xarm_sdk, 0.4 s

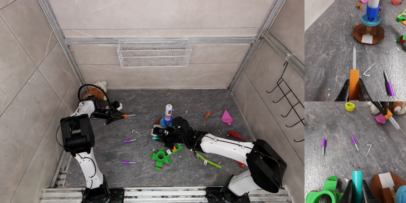R 250 34 138, 27 75 -60, 96 -20 18, 14. L 402 245 133, 18 -84 -51, -98 -19 -4, 14. Camera -122 67 897, 64 -1 -77, -1 -100 0
right.set_servo_cartesian([250.3, 34.2, 138.0, 163.6, -51.3, 91.3])
right.set_gripper_position(131)
left.set_servo_cartesian([401.7, 244.9, 132.6, -175.5, -59.5, -83.0])
left.set_gripper_position(124)

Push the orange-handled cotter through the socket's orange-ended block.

right.set_servo_cartesian([255.5, 85.0, 109.4, 167.4, -49.4, 102.2])
right.set_gripper_position(0)
left.set_servo_cartesian([398.1, 243.7, 123.6, -180.8, -59.8, -79.5])
left.set_gripper_position(0)
